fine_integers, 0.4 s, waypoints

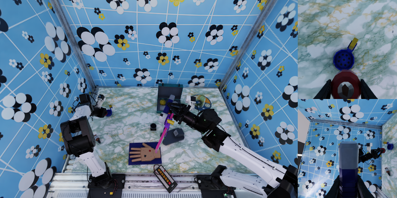R 270 -30 359, 59 80 7, 11 0 -99, 25. L 419 399 87, 53 -21 -83, -31 -95 4, 46. Camera -119 67 883, 64 0 -77, 1 -100 0
26958,-3044,35856,-14733,4124,-5854,2494,41884,39923,8667,28508,-4288,8687,4555

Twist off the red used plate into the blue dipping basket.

26957,-3043,35851,-14746,4146,-5841,0,42218,40680,8516,28910,-4333,8953,0
